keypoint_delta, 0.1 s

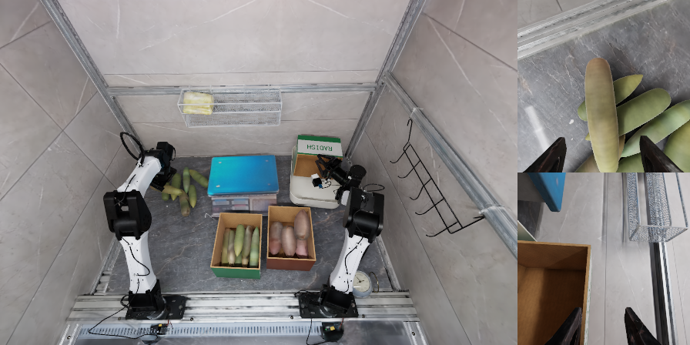R 264 720 658, -64 -6 77, -3 -99 -10, 42. L -457 792 590, -38 90 20, 36 -6 93, 70. Camera 913, -1 78 63, 100 2 0

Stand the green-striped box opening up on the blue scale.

R504511503503518498507508510 L500494499502497507499500499
